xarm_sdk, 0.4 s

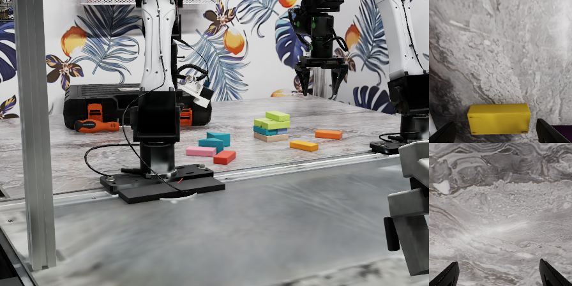R 363 -312 83, 0 0 -100, -24 -97 0, 81. L 377 127 29, 2 -1 -100, -97 24 -2, 80. Camera -1104 759 360, 87 -45 -23, -46 -89 0
right.set_servo_cartesian([362.8, -311.7, 82.8, 179.9, 0.0, -14.2])
right.set_gripper_position(755)
left.set_servo_cartesian([376.9, 127.3, 28.8, -179.0, -0.1, -103.7])
left.set_gripper_position(747)

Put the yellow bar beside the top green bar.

right.set_servo_cartesian([362.6, -311.7, 82.9, 179.9, 0.0, -14.2])
right.set_gripper_position(757)
left.set_servo_cartesian([375.0, 127.7, 19.5, -180.1, 0.1, -103.6])
left.set_gripper_position(757)
